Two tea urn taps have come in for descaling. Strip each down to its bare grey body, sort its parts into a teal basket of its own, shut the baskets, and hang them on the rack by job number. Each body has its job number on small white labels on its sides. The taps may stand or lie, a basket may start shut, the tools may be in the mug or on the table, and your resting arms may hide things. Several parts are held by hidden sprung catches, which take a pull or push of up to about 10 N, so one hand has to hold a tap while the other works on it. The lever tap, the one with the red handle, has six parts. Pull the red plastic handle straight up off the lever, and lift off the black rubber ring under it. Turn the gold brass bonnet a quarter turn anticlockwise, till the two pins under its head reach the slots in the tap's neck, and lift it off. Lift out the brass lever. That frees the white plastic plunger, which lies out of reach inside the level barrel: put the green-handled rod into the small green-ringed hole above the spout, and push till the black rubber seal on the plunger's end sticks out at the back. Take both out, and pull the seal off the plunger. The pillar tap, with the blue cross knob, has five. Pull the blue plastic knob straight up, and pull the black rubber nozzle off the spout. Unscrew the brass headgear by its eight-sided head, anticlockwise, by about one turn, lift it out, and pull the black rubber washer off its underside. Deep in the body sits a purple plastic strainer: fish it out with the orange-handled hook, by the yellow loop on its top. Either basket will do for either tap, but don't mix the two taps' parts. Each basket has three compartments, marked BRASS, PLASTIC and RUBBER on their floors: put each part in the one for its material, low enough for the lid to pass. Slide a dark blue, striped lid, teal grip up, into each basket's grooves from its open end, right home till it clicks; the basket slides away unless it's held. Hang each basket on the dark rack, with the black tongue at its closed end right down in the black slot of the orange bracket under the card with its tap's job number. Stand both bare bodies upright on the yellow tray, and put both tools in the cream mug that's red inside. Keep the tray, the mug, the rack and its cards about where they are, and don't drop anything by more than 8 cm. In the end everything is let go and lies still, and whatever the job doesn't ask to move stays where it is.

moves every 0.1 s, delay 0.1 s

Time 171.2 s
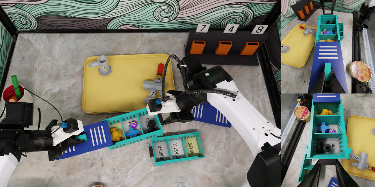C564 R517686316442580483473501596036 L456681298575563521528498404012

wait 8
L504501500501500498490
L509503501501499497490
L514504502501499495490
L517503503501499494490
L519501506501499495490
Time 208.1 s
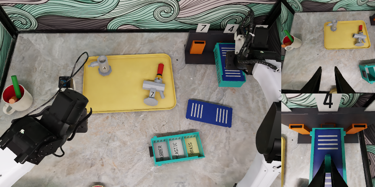C564 R588698381502583555600499497012 L451668316498580560600501502035

R501509502
R501509502
R501509502
R501508502
R501508501
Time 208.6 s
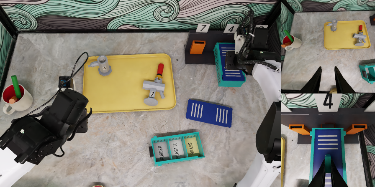C564 R589698382502583556600499497012 L451668316498580560600501502035

R500508500
R500508500
R500508500
R500507500
R500504500
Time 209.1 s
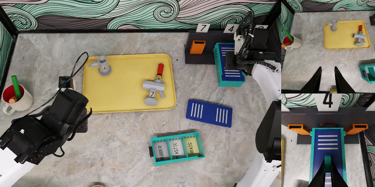C564 R589700382502583556600499497012 L451668316498580560600501502035

hold
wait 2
R500501501
R500502503
R500505503
R500506504
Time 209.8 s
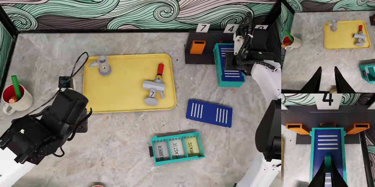C564 R589701382502583556600499497012 L451668316498580560600501502035

R500506502
R500506501
R500503501
R500504501
R500504501
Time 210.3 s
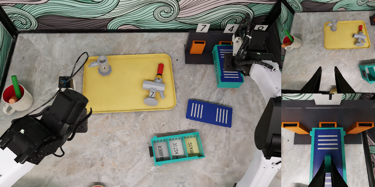C564 R589703383502584555600499497012 L451668316498580560600501502035

R500504500
R500503500
R500503499
R499503499
R500503499
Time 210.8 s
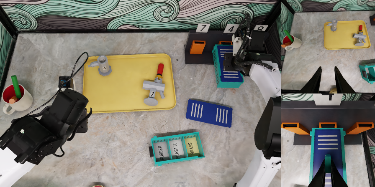C564 R589704383502583555600499497012 L451668316498580560600501502035

R499503499
R499502499
R500502499
R500502499
R500502499
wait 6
R500501499500500500524
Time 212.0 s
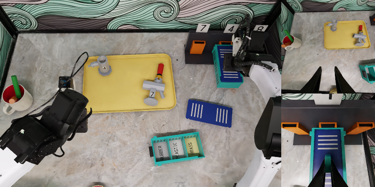C564 R589704383502583556600499497012 L451668316498580560600501502035

R500501499500500500524
R500501499500500500519
R499502497
R499503496
R499502496
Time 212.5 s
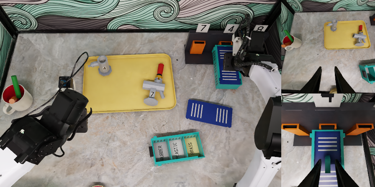C564 R589704384502582557600499497035 L451668316498580560600501502035

R499501497
R499500498
hold
R499485494
R499472490
R499458487
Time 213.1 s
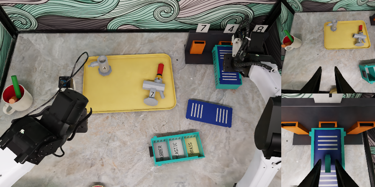C564 R589705382502584555600499497035 L451668316498580560600501502035

R500443487
R500449493504500500500
R501463497503500500500
R500482497
R500491498
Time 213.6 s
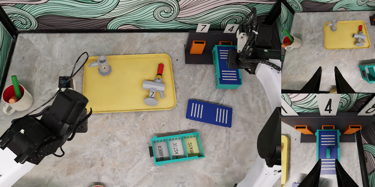C564 R588693379502583555600499497035 L451668316498580560600501502035

R500491499
R500490501
R500489502
R500490503
R500493501
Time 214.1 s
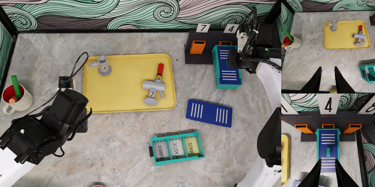C564 R588692379502584554600499497035 L451668316498580560600501502035

R499496500
R499497500
R499497500
R500497500
R499497500
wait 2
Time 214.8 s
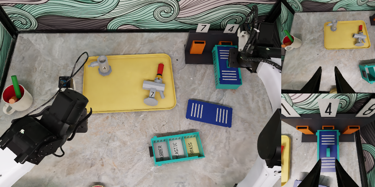C564 R588691379502583555600499497035 L451668316498580560600501502035

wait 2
R486504495498500500500
R472508491495501500500
R461511486493502501500
R468513486493503500500
R472516483492505500500
R474518481491507500500
